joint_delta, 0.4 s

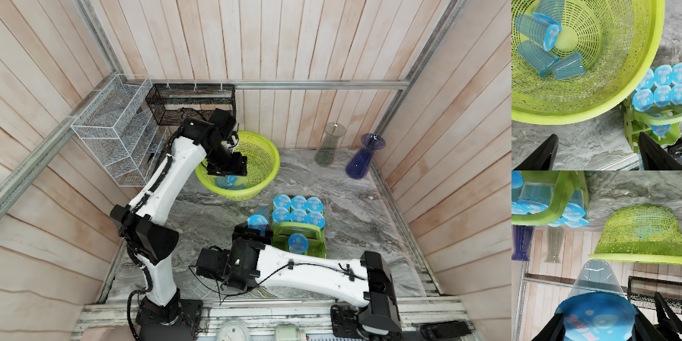R joints 81 112 102 -79 62 -96, 208 38 229, 87 -14 -47, 12 99 -8, 56. L joints -22 111 126 -86 9 -16, 375 125 262, 24 -26 -93, -16 -96 23, 75. Camera -51 28 799, 63 4 -77, 6 -100 0

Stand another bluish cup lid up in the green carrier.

R500477505448440623459 L535566565531473596496
